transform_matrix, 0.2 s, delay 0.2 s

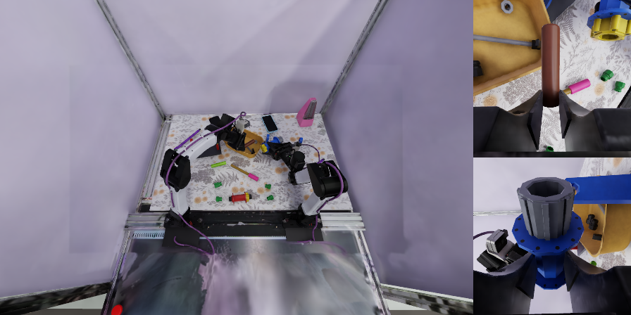R 375 -153 158, 88 47 -3, -3 -2 -100, 34. L 364 -4 153, 23 -68 -70, -73 -59 34, 22. Camera -174 11 958, 51 2 -86, 1 -100 -2
right matrix: 0.474 -0.030 0.880 0.375 -0.881 -0.019 0.474 -0.153 0.003 -0.999 -0.035 0.158; gripper: 0.034
left matrix: 0.643 -0.732 0.225 0.364 -0.438 -0.593 -0.675 -0.004 0.628 0.336 -0.702 0.153; gripper: 0.022

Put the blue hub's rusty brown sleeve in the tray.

right matrix: 0.492 -0.021 0.871 0.374 -0.871 -0.019 0.491 -0.152 0.007 -1.000 -0.028 0.160; gripper: 0.000
left matrix: 0.662 -0.660 0.355 0.413 -0.438 -0.726 -0.530 -0.031 0.608 0.195 -0.770 0.111; gripper: 0.000
